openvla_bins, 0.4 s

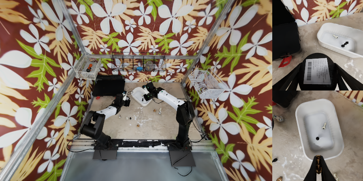R 103 71 923, -26 25 93, 85 -41 34, 12. L -104 91 935, 29 -23 93, 93 29 -22, 82. Camera 895, 1 -63 -78

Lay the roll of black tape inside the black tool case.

104 102 154 125 129 127 1 85 115 138 129 112 108 111
